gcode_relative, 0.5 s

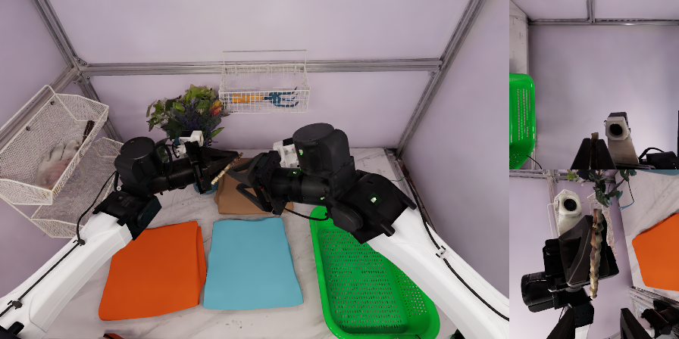R 270 28 411, 39 84 -37, -17 -33 -93, 35. L 346 48 394, 41 -91 -1, 2 0 100, 5. Camera -51 -23 807, 66 4 -75, 2 -100 -3

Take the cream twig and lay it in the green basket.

T1 G91 G1 X10.2 Y28.0 Z-8.2 A0.0 B0.0 C0.0 S36.4
T2 G91 G1 X0.0 Y0.0 Z0.0 A0.0 B0.0 C0.0 S0.0
